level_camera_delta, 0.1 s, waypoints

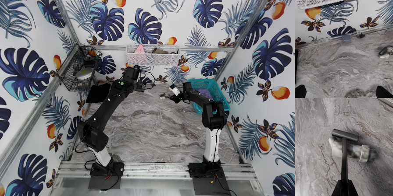R 212 817 654, -56 71 43, 68 10 73, 9. L -72 568 577, 9 63 77, 97 12 -21, 93. Camera 881, 1 78 63, 100 -1 0

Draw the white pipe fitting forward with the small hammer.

R500470500500500500491 L500500500500500500500
